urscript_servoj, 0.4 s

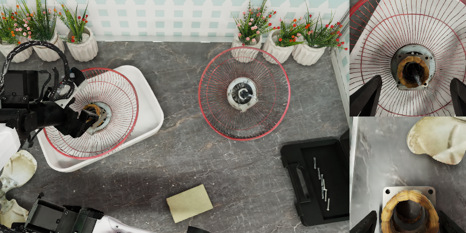R joints 73 142 116 -32 -9 -14, 151 274 22, 0 53 -85, 100 -1 0, 80. L joints -2 102 74 -27 28 29, 445 215 133, 47 -48 -74, -65 -76 7, 83. Camera 72 1 867, 43 -3 -90, -2 -100 2
servoj([1.2726, 2.4838, 2.0166, -0.5553, -0.1566, -0.2513]) # right
rq_move(33) # right
servoj([-0.0415, 1.7883, 1.2948, -0.4757, 0.4941, 0.5134]) # left
rq_move(23) # left

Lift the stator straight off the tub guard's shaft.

servoj([1.2407, 2.2078, 1.7058, -0.4999, -0.1768, -0.2800]) # right
rq_move(34) # right
rq_move(26) # left
